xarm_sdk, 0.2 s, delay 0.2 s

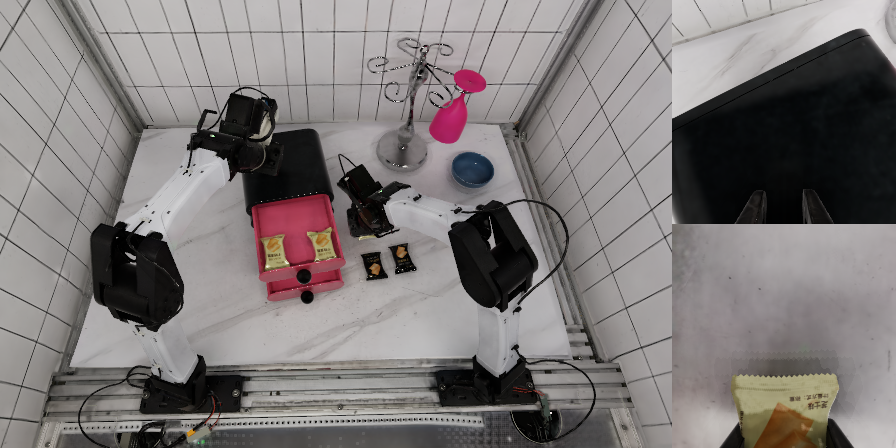R 383 -73 35, 36 4 -93, 17 -99 2, 40. L 469 149 201, 60 -19 -78, -31 -95 0, 23. Camera -109 22 884, 50 -2 -86, -3 -100 1
right.set_servo_cartesian([383.1, -73.2, 34.8, 178.9, -21.4, 10.0])
right.set_gripper_position(368)
left.set_servo_cartesian([469.1, 148.5, 200.5, -180.0, -39.0, -18.0])
left.set_gripper_position(207)

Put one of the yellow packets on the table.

right.set_servo_cartesian([387.6, -70.6, 22.8, 180.1, -22.2, 10.4])
right.set_gripper_position(352)
left.set_servo_cartesian([463.7, 149.1, 178.0, -179.7, -35.2, -18.3])
left.set_gripper_position(199)
